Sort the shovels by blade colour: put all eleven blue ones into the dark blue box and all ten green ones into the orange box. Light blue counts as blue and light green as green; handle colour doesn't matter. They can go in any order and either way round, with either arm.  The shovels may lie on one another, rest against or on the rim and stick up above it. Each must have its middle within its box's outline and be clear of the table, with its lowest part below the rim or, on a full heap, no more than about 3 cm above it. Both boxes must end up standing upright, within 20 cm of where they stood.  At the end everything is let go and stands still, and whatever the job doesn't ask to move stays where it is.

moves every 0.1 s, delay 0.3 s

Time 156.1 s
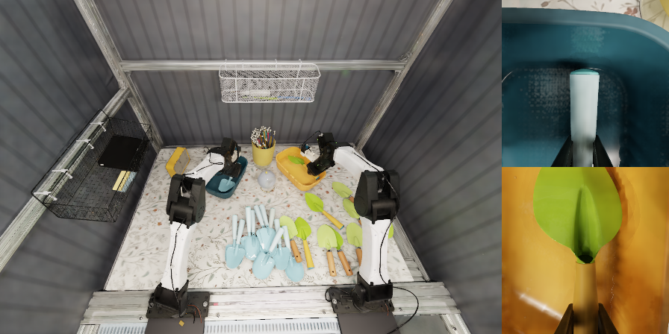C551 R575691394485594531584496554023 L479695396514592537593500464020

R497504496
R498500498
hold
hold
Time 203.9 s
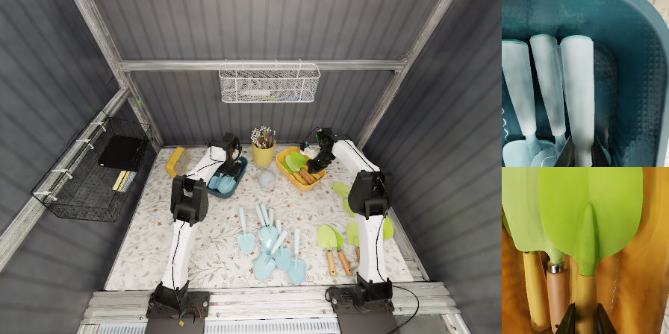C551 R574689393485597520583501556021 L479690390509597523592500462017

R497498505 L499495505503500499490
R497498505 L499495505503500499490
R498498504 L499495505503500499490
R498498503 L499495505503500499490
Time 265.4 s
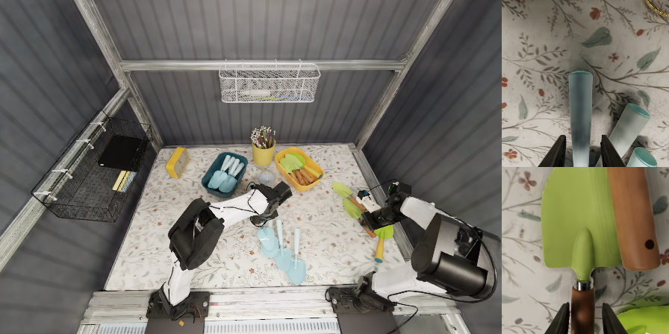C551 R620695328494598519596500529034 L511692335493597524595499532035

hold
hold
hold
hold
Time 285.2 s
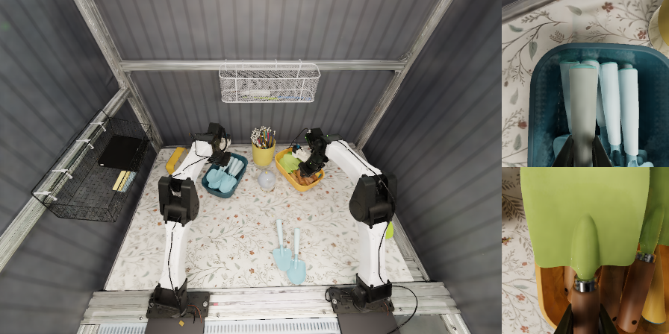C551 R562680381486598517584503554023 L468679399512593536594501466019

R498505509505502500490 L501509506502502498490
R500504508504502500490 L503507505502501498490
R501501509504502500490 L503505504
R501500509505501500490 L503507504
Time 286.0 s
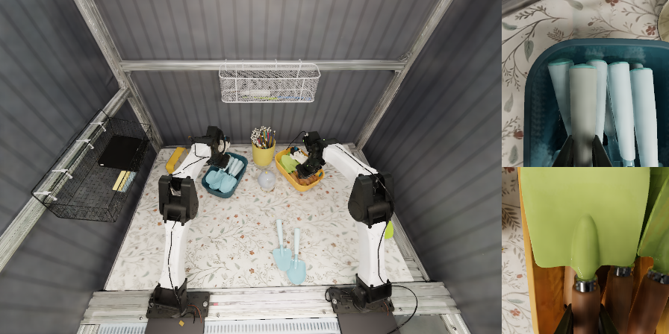C551 R560685383485597519585502553023 L467683400514592536593500464019

R502499503 L503509503
R502499502 L503509503
R502499502 L503509503
R502499502 L503509503
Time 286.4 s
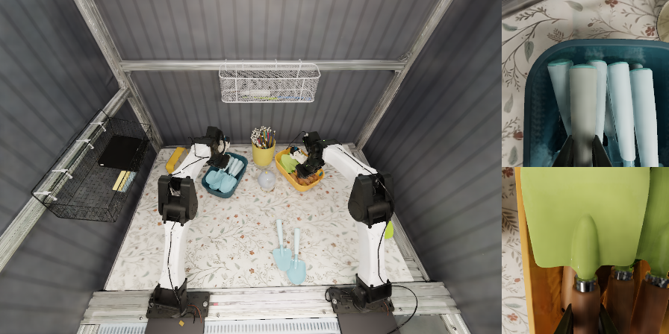C551 R560685384485597521585502553023 L467684400514592537593500464019

R502499501 L503509503
R502499501 L503509503
R502499500 L503509503
R502499500 L503509503
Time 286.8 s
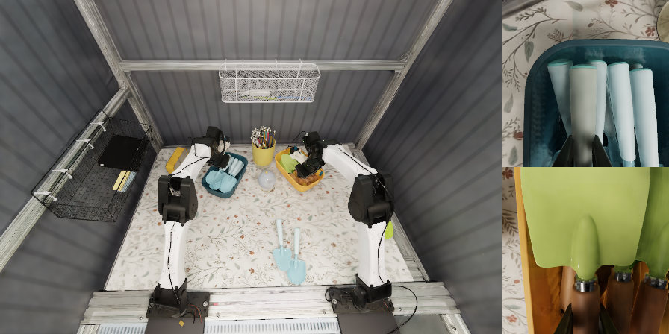C551 R560685384485596522585501553023 L467684400514592537593500464019

R502499500500501499514 L503509503500501500514
R502499500500501499513 L503509503500501500513
R502499500500501499512 L503509503500500500511
R502498501 L503506501
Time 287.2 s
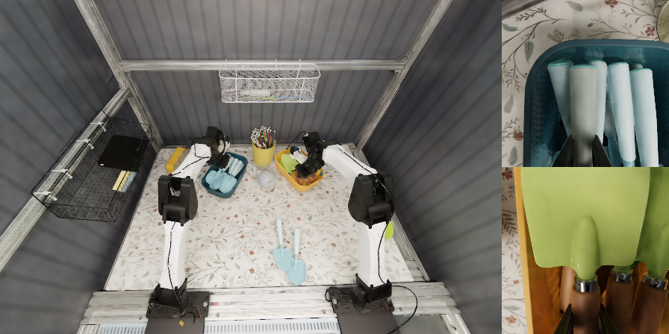C551 R560685384485596522585501553023 L467684400514592537593500464019

R501497502 L502503500
R501497502 L502503500
R501481501 L502486499
R500465501 L502469499
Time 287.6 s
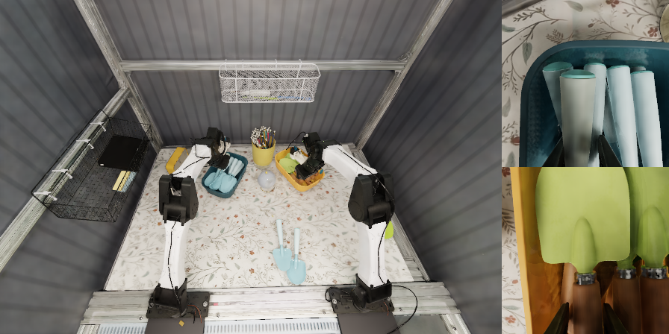C551 R560686384485597522585501553035 L467685401515591538593500463030

R505454497502502500500 L506456492
R509451490501504500500 L510445484501498500500
R518463476499506500500 L516452471500497500505
R523464470500508501500 L522453463501496500505
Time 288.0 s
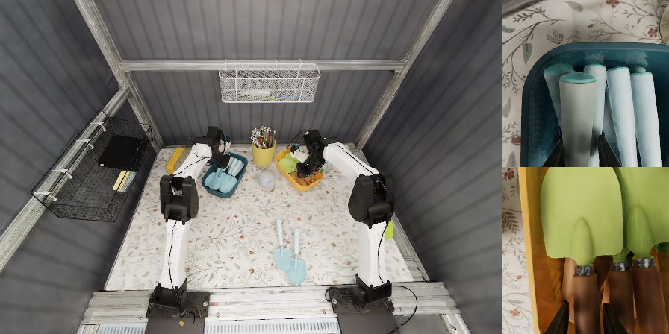C551 R560681385486597522585500552035 L467684402514592537593500464030

R526468468503510501500 L526454460504495499500
R529475469504512501500 L526457463506494499500
R528483472504512500500 L524463468508493499500
R526488475505513501500 L523468472508491499500
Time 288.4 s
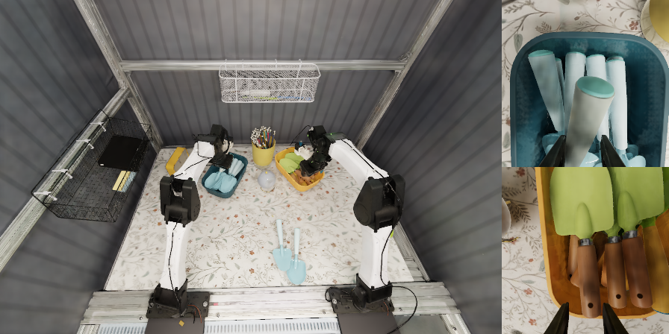C551 R564673378487597520588502548035 L472679394513594532593499464035

R526489477506513501500 L523470473508491498500
R526488477506514501500 L523469473509490498500
R526486478507515501500 L523468473509490498500
R526486479507515500500 L522467473509489498500
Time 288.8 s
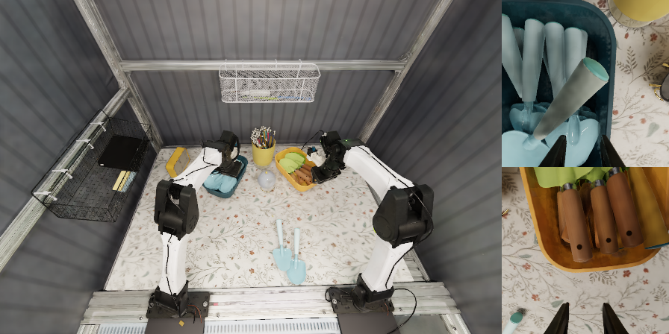C551 R572671365490598519593502537035 L481677380511595531594499467035

R527488477506516500500 L522468473509489498500
R527489477506516500500 L521470472508489498500
R527490476505517500500 L521471471508489498500
R527491475505517500500 L520472470508488498500
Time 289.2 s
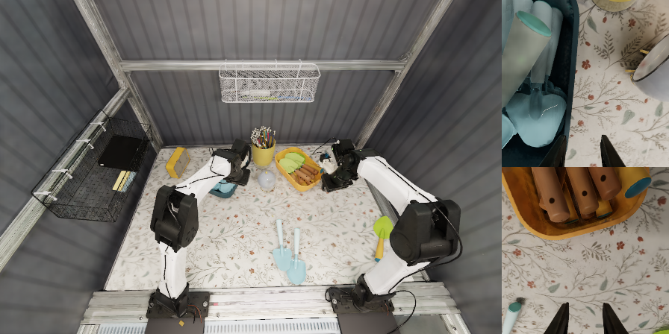C551 R580670355493597521597502524035 L490676369509594532596500472035

R527492475505517500500 L520473470507488498500
R528493473505517500500 L519473470507488498500
R527494473504516499500 L518475470507488498500
R527495473504516499500 L516477467506488498500
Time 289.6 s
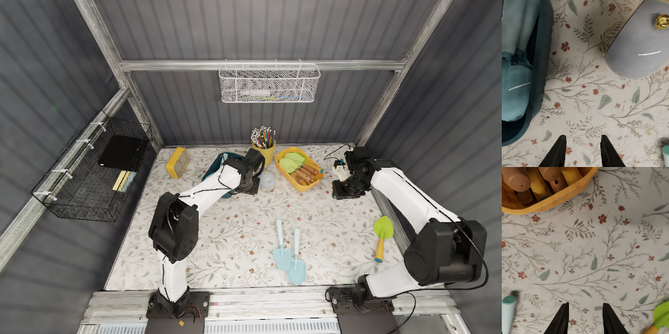C551 R589669346497597523600501507035 L499675358506594534598501478035

R526497473504516499500 L515479465505488499500
R526499471503516499500 L515480466505487499500
R526500470503515499500 L514481466505487499500
R525500470503514499500 L512483466505488499500
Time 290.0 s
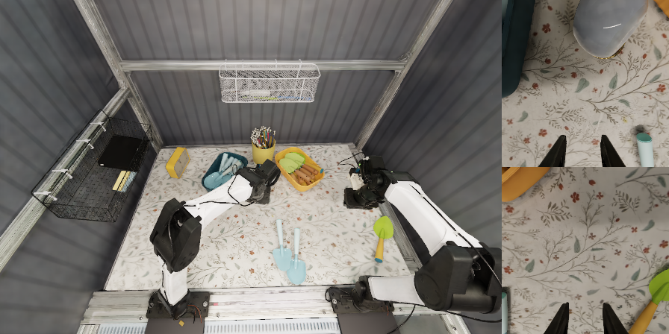C551 R597669336502597524600501490035 L508675347504593536599502484035

R525502469502513499500 L511485466505488499500
R524502469502513499500 L511486466505488499500
R524503468501512499500 L512486467505489499500
R523504468501510499500 L513487467504489500500
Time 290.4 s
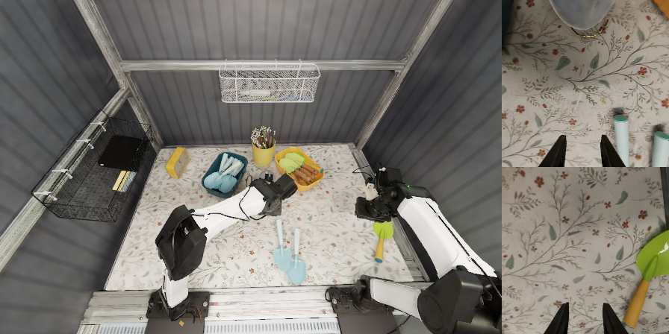C551 R605670326506597525596501474035 L516675335501593537600502491035

R523505468501508499500 L513490468504489500500
R521505469501506499500 L514491470504490500500
R513503479 L508489481504491500500
R510505484501500500500 L506490485504492500500
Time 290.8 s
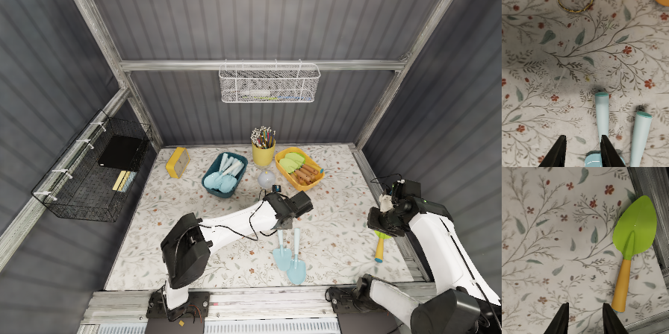C551 R614672316511597524591500458035 L524676323500592538600501497035

R509507487502499500500 L506490488504493500500
R510509486502500501500 L506492488504494500500
R508505492503499499500 L504491491504495500500
R506504500504496499500 L501493496504496500500
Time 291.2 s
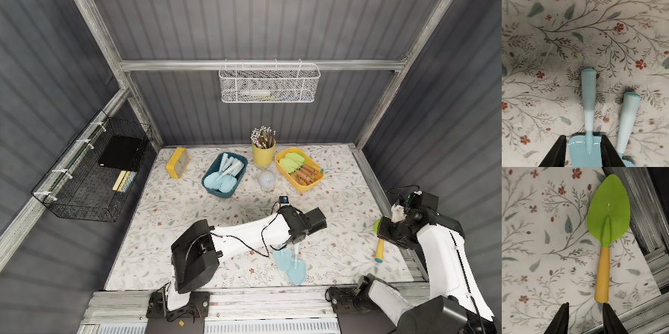C551 R620674307513597521587499450035 L529678314498593538600501502035

R504506504504495499500 L499493502504497500500
R504508505504496499500 L498495505504497500500
R504508505504497499500 L498496505504498500500
R505507505504497499500 L498498505504498500500
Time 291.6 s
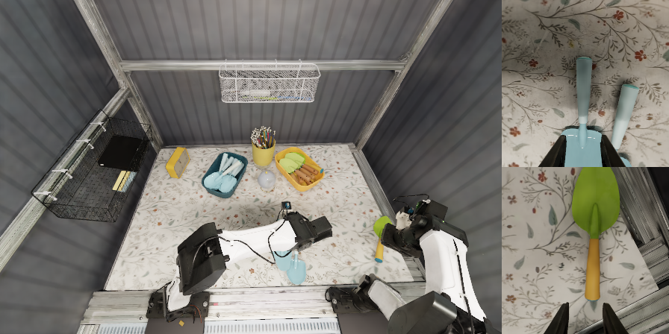C551 R622677303513597520585499448035 L532680310497593538600501505035

R505506505503497499500 L497499504504498501500
R505507505503497499500 L496500504504498501500
R504505506503497499500 L496498504504498501500
R503503505503498499500 L495495504504498501500
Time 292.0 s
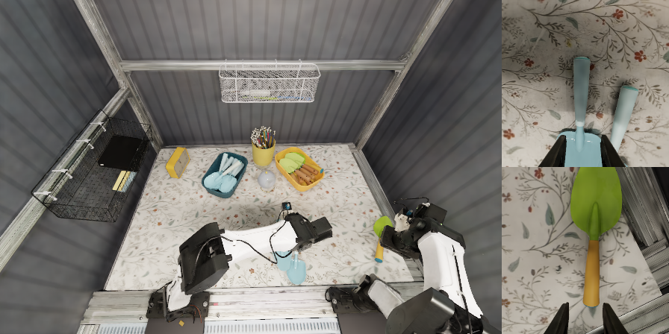C551 R623680303513597521586500449035 L532682311498592538600500506035

R502500505503498499500 L496491504504499501500
R502499505503498499500 L495491504504499501500
R501500504503498499500 L494491504503499501500
R501500504503498499500 L494491503503499502500
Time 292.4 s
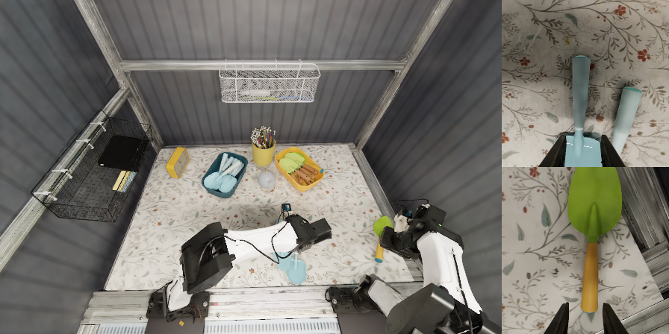C551 R624682303513597521586500449035 L533684311497592538600500506035

R500500503502498500500 L495491503503499501500
R501498503 L495491502
R501498502 L497492501
R501498501 L498492500
